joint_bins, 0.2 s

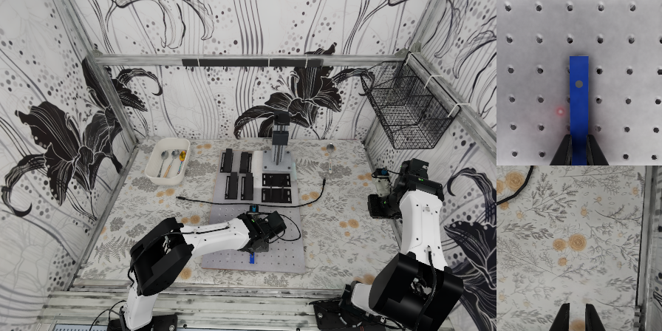R joints -32 74 66 -65 -8 -23, 242 -427 174, 34 -4 -94, -12 -99 0, 12. L joints -63 116 80 -43 -16 -55, 233 -38 30, 34 -2 -94, -11 -99 -2, 14. Camera -128 -11 869, 65 -3 -76, -7 -100 -2

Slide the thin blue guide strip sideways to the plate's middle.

128 128 128 128 128 128 34 128 128 128 129 129 128 26
